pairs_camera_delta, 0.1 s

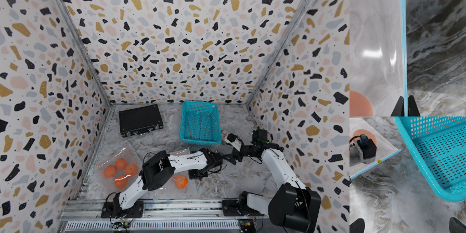R 281 186 801, -69 13 71, 48 -65 58, 91. L 110 342 830, -14 62 77, 98 1 17, 3. Camera 882, 2 -64 -77

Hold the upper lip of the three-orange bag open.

R: rotation rx=+0.0 ry=-0.1 rz=+0.0 grip=+1 | L: position x=-2 y=-19 z=-21 rotation rx=+0.9 ry=+5.6 rz=-4.6 grip=-3
